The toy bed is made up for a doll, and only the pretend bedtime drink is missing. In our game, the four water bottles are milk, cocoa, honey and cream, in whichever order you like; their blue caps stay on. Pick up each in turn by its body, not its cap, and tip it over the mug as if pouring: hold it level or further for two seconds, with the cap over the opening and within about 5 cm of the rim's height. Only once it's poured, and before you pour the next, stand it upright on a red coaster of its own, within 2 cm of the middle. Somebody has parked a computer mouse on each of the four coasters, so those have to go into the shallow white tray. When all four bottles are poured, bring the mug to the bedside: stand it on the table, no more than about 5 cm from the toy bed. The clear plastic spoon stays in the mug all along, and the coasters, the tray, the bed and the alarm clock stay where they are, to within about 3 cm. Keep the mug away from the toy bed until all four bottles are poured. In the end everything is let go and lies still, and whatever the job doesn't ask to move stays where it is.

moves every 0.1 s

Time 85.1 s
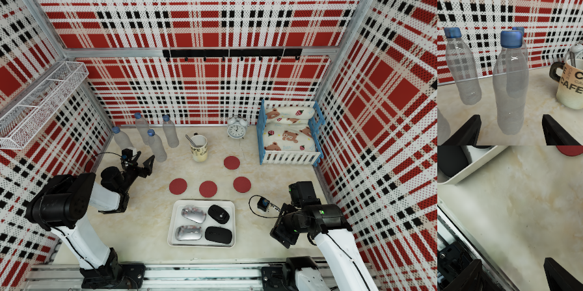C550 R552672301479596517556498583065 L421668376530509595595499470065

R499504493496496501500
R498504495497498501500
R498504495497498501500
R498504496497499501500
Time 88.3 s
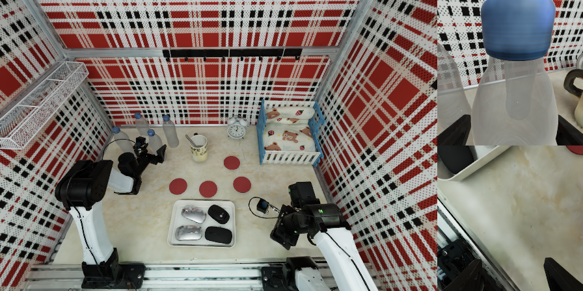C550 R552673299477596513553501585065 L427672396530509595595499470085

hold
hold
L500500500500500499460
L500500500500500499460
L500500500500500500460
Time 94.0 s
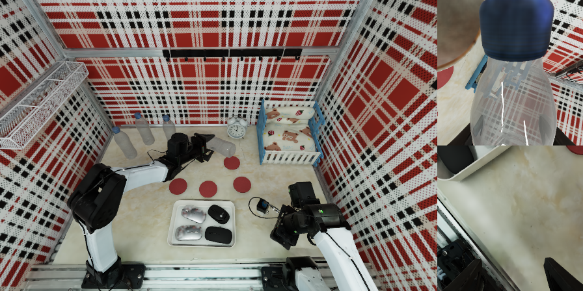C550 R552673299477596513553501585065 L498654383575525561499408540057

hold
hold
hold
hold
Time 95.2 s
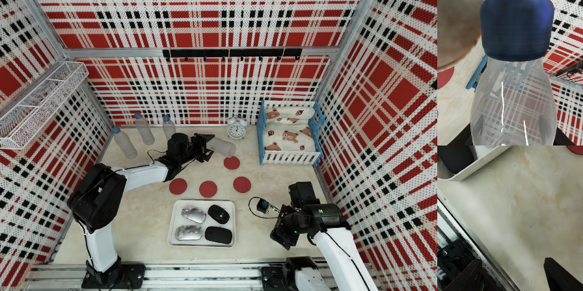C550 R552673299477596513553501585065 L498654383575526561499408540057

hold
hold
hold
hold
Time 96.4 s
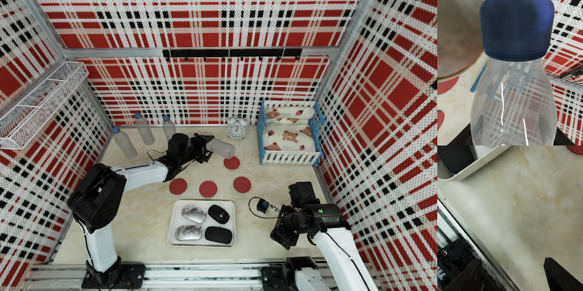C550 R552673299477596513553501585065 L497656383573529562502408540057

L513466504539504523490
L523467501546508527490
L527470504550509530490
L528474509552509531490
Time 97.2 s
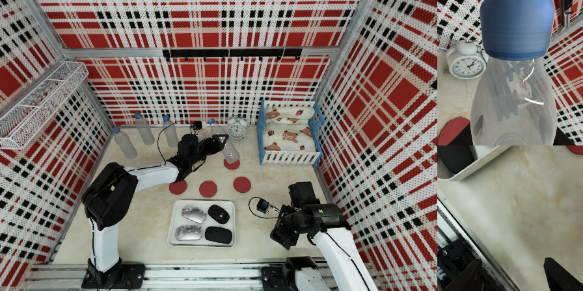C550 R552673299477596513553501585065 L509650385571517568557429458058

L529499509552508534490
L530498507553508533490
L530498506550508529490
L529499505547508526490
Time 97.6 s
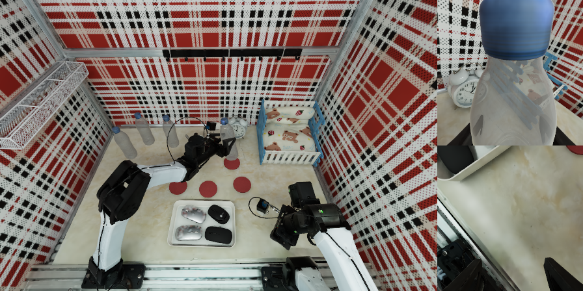C550 R552673299477596513553501585065 L516651387572509568568474431058

L524508503535507518490
L519516503525505511490
L514524501515504506490
L511528501509503503490
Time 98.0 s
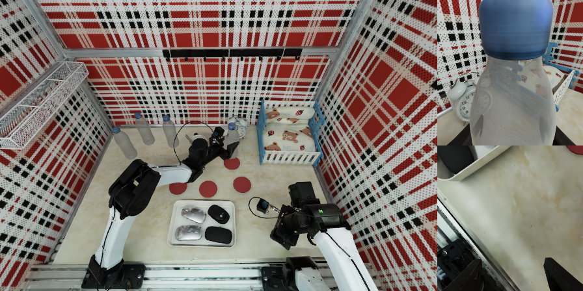C550 R552673299477596513553501585065 L519657388574505567567497426058

L509525500507503502490
L508520499506502500490
L508516499505502500490
L507515499504502500490
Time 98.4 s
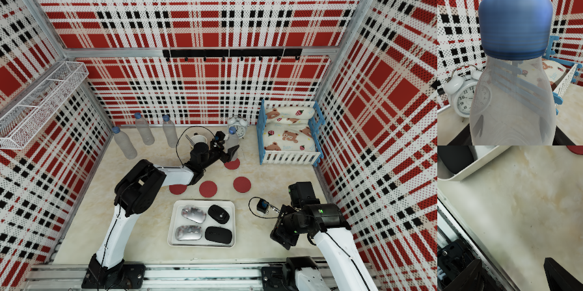C550 R552673299477596513553501585065 L520662388574505567567499426058

L507518499502502501490
L506521499
L506525499499502502490
L506528499497502503490
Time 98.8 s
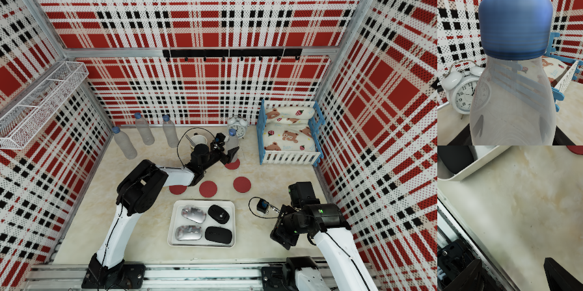C550 R552673299477596513553501585065 L520665388574506567567499426058

L506523498498502503490
L506519498498502502490
L506518498499502502490
L506518498
L506518498
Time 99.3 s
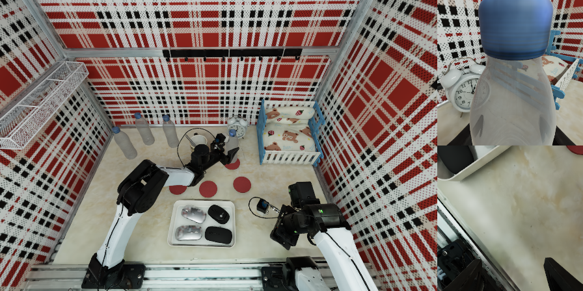C550 R552673299477596513553501585065 L520666388574507567567499426058

L506517498
L505514498
L504506499
L503498500
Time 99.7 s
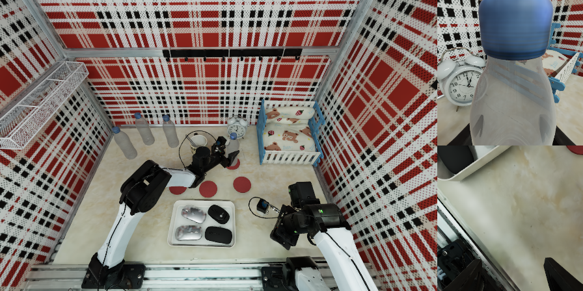C550 R552673299477596513553501585065 L521671388575509566566498425058

L502498501
L502498501
L501498501
hold
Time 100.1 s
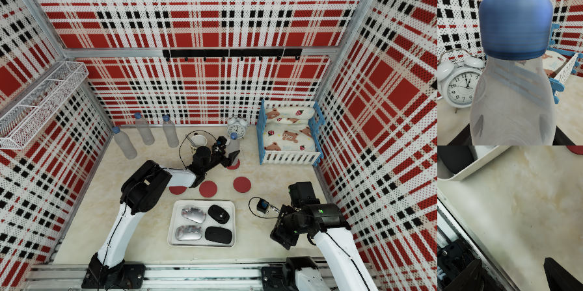C550 R552673299477596513553501585065 L521671388575509565565499424058

hold
hold
hold
L500500500500500500529
L500500500500500500529
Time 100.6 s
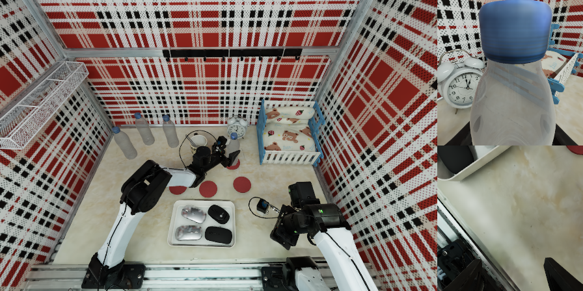C550 R552673299477596513553501585065 L522670388575508565565499424073

L500500500500500500525
L499505499
L499508498497500502500
L499508498497500502500
L497504497499500500500
L496499495500501499500
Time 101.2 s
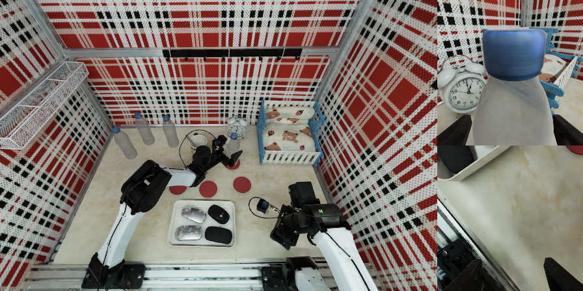C550 R552673299477596513553501585065 L522669388576506565565500424085

L484494485501501499500
L474487476502501498500
L454476471503496497500
L441457472506491495500
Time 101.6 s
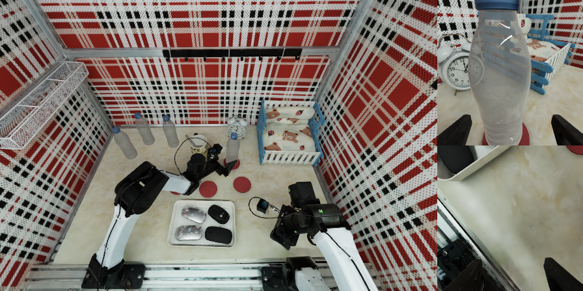C550 R552673299477596513553501585065 L514675378576513564564498424085

L428454476507483494500
L421461480506476495500
L420477489504474497500
L419490498501473498500
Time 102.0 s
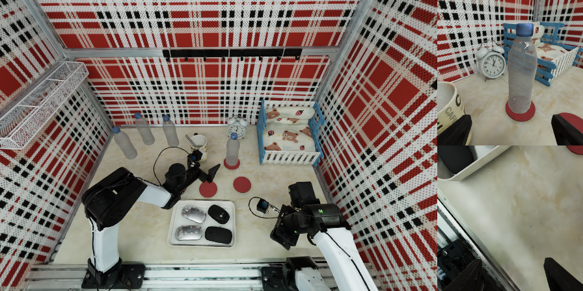C550 R552673299477596513553501585065 L492669369564511576577499436085

L417493518501472498500
L415492530501472498500
L415490539502471498500
L414491540502470498500
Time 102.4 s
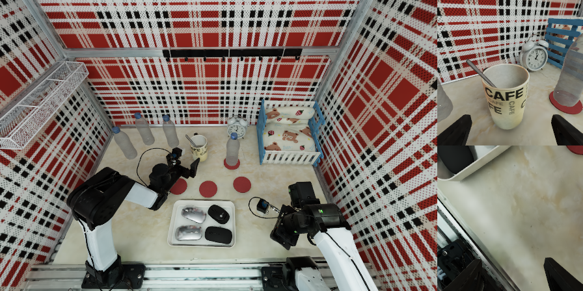C550 R552673299477596513553501585065 L470670376544513589590500456085

L419493543501470498500
L424495546501470498500
L439495547502474497500
L451503543500478498500
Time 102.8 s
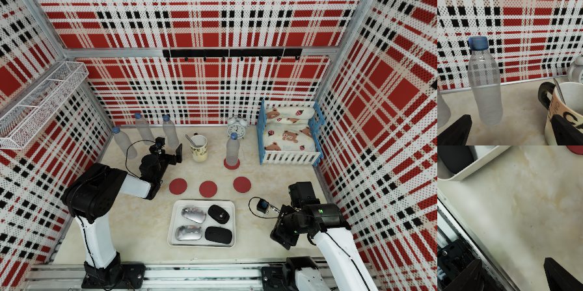C550 R552673299477596513553501585065 L446666393515507599599500485085

L466509531498485498500
L476508521498489498500
L483506511498493498500
L487506506498494499500
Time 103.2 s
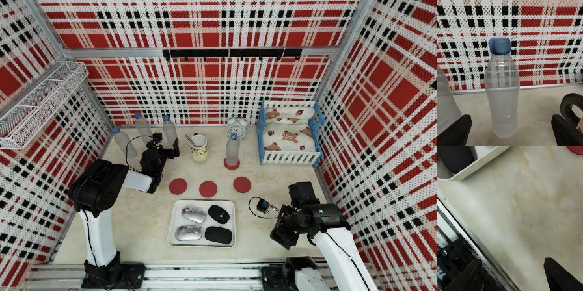C550 R552673299477596513553501585065 L441666399507506600600500493085

L489507504497495499500
L489507503497496499500
L490507503497496499500
L491507503498497499500
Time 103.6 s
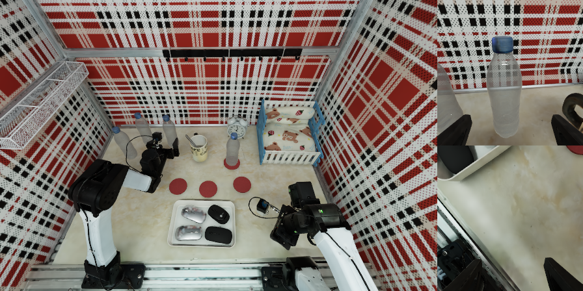C550 R552673299477596513553501585065 L440667400505507600600500495085

L492506502498497499500
L494504502
L497502501
hold
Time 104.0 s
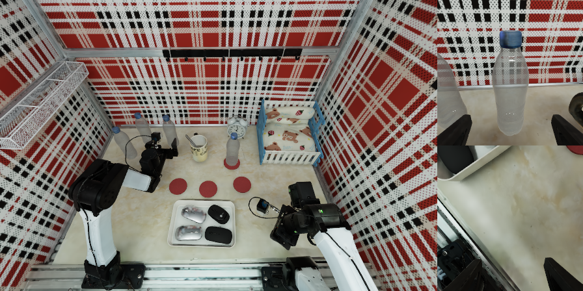C550 R552673299477596513553501585065 L438668400503509600600499497085

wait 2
L501502502
L502505504498501500500
L502510517
L502513529497501501500
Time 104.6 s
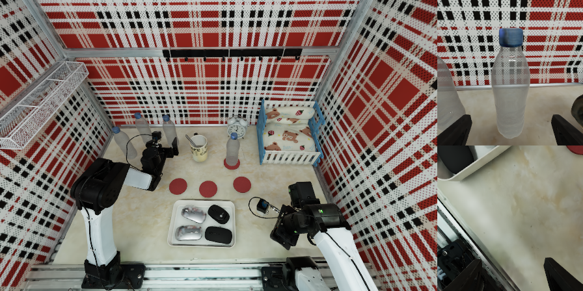C550 R552673299477596513553501585065 L438669404503509600600499498085

L502512540
L502511543499501501500
L504508535
L505506526500502500500
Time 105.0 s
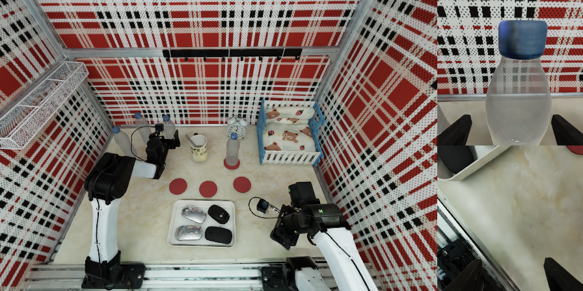C550 R552673299477596513553501585065 L437671416501508600600498499085

L505506514
L505504510
L504502505
L504502502
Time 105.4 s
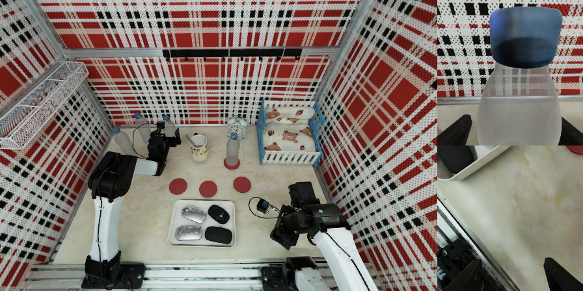C550 R552673299477596513553501585065 L438672421501509600600498499085

L503503500
L504503500
L503502500
L503502500
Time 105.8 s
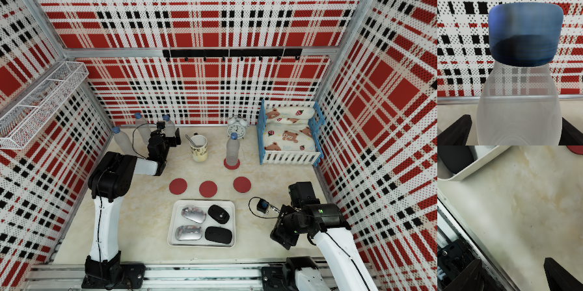C550 R552673299477596513553501585065 L438672421501509600600498499085

L503502500
L502501500
hold
hold
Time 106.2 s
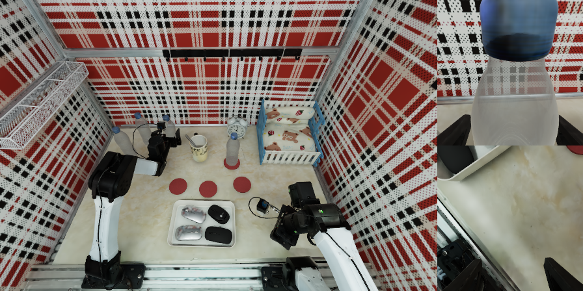C550 R552673299477596513553501585065 L439672421503510599600498497085

hold
hold
L500499500501499500460
L500499500501500500460
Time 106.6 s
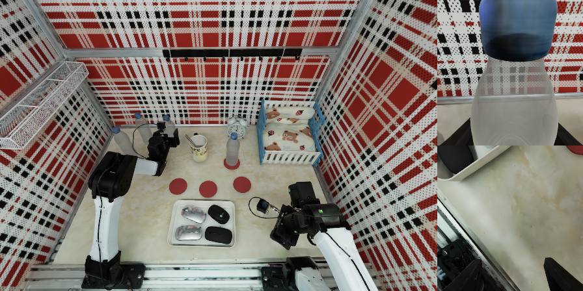C550 R552673299477596513553501585065 L439672421503510599600498497062

L500499500501499500460
L499500500501499500460
L499500500501499500460
L500500500501499500460
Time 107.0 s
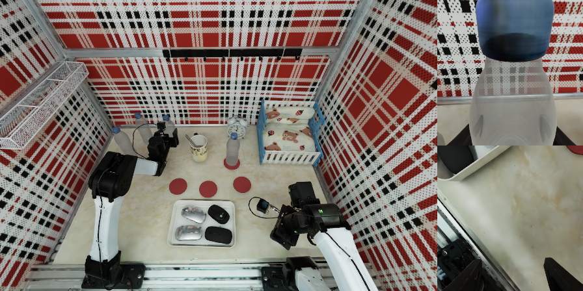C550 R552673299477596513553501585065 L439672421503509600600498497058

L500502500499500501490
L500504499496500501490
L502497499492501497490
L503491498488501494490
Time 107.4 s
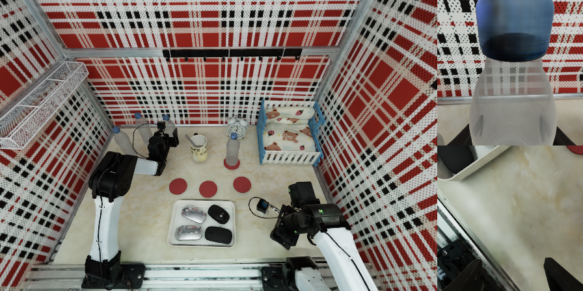C550 R552673299477596513553501585065 L439672421503511599600498497058

L508476497482501481490
L513462496479502469490
L524435499482502459490
L532409501487501453490
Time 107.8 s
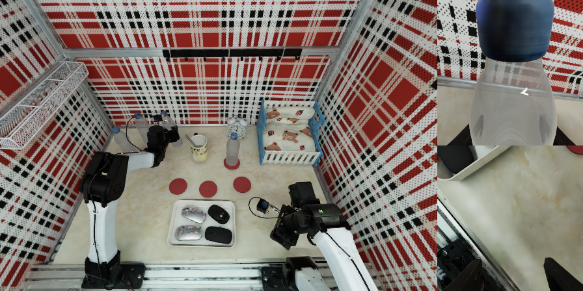C550 R552673299477596513553501585065 L440670422505529596597477501057

L543400496490501451490
L553402487490502450490
L564424469483506451490
L569445456477510451490
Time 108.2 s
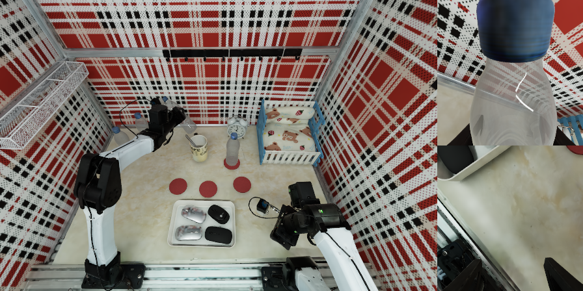C550 R552673299477596513553501585065 L457646422522535591574434508057

L570465442472513454490
L569472433471514456490
L566475429470514458490
L564477426470514458490
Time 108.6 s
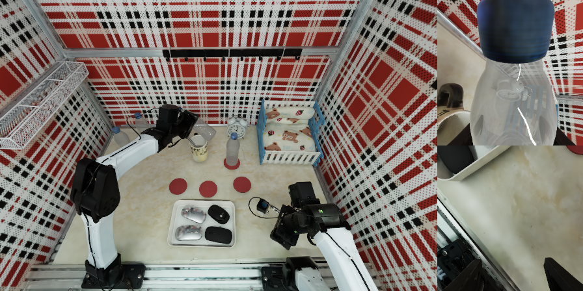C550 R552673299477596513553501585065 L478646405548548573546415526057

L559484431470512461490
L554490436469509463490
L543495450476506471490
L533497461482505478490
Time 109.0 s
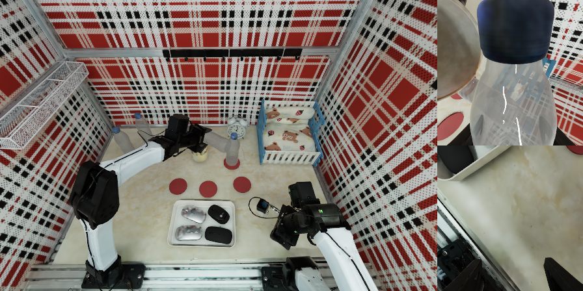C550 R552673299477596513553501585065 L492653390565552555526417549057

L520492475491503484490
L513489485497502488490
L508487490501502491490
L507488491502502493490
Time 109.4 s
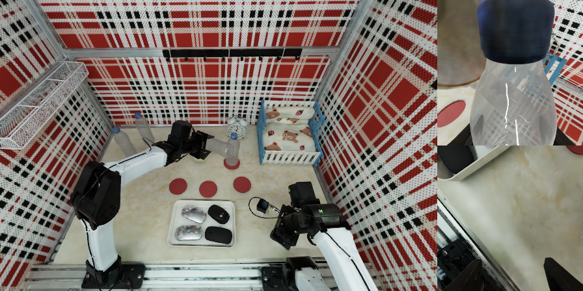C550 R552673299477596513553501585065 L495659385569553549519422559057

L507484492503502493490
L507481493503503494490
L508478494504503494490
L508478494504503494490
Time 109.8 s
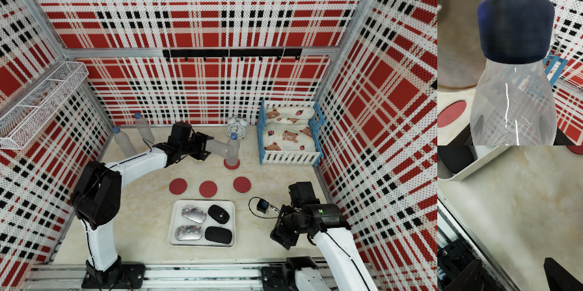C550 R552673299477596513553501585065 L495660384570553549518422559057

L507478494504503495490
L507478494504503495490
L506480494503503495490
L505481495503502496490
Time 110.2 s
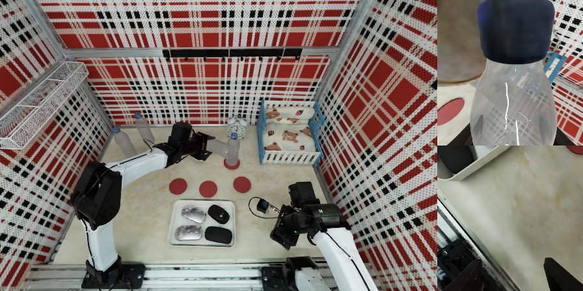C550 R552673299477596513553501585065 L497659383572551548517421559057

L502483496503501497490
L501485498503500498490
L500491500
L499498501
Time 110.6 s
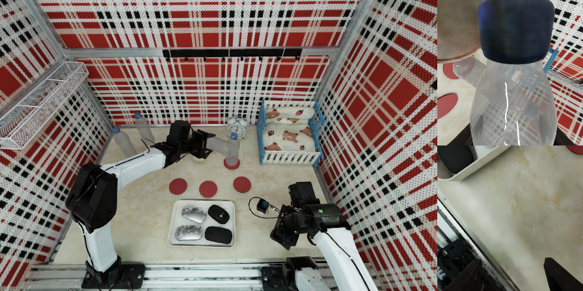C550 R552673299477596513553501585065 L497654383574547549515418556057

L499504501
L499505501
L499505501
L499504501
L499505501
L499504500
L499504501
L499504500
L499504500
L499504500
L499504501
L499504501
L499503501
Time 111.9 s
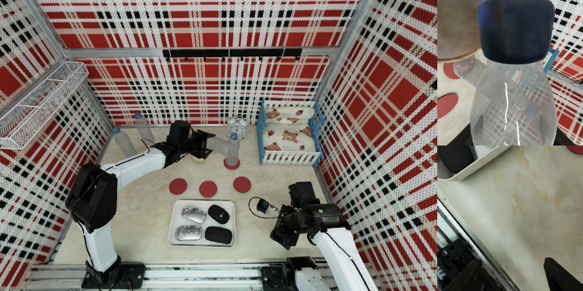C550 R552673299477596513553501585065 L497654383574547548515419556057

L500503501
L500502501
L500502501
L500502501
L500502501
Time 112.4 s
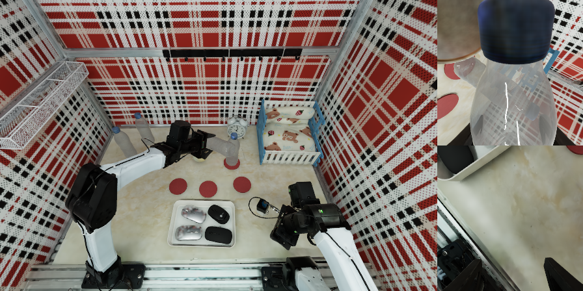C550 R552673299477596513553501585065 L497654383573548549515419556058

hold
L500502501
hold
hold
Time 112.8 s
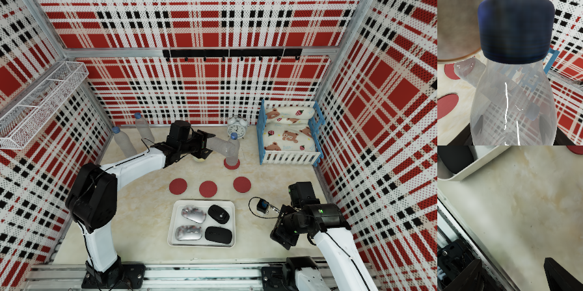C550 R552673299477596513553501585065 L497654383573548549515419556058

hold
hold
hold
hold
